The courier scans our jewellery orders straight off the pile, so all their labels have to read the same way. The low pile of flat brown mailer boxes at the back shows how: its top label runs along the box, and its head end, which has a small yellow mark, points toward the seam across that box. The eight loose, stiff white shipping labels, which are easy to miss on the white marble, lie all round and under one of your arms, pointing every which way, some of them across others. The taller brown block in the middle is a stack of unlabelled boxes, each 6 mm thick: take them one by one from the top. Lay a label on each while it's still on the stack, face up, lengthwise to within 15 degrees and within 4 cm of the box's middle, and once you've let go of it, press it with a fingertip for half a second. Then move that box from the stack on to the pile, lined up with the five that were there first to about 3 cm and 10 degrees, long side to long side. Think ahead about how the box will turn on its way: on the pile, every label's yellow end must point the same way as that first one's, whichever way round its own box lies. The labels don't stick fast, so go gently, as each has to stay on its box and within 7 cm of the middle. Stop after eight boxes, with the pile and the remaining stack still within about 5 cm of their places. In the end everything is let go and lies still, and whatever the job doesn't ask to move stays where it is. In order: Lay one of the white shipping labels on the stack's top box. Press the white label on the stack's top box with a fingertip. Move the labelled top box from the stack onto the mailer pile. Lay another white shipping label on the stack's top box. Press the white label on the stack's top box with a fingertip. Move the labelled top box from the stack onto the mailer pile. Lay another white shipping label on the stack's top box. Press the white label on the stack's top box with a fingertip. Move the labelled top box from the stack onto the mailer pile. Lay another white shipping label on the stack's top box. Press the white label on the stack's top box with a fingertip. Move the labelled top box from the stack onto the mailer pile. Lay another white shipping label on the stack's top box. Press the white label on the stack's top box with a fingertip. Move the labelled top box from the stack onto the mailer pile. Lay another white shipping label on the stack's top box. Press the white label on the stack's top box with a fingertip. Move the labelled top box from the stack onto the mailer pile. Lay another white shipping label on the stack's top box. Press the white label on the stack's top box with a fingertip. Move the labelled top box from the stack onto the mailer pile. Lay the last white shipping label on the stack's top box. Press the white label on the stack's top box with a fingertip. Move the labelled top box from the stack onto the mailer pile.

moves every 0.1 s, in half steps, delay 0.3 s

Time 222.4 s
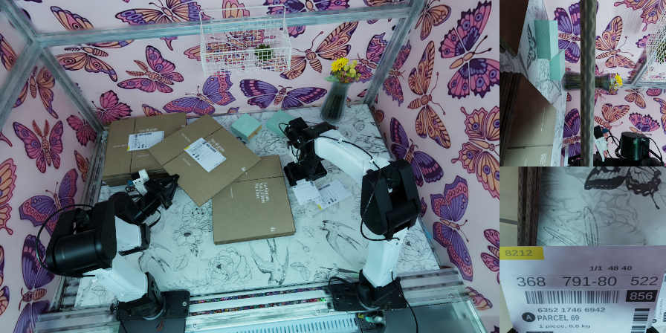C558 R536701357498600501595501530076 L438686357558506581502400506006

R437490487499514499500 L458498517501466499495
R423490490499516499500 L452500519501462499495
R440492488499512499500 L461498514501468499495
R440492485496512498500 L463498513501468499495
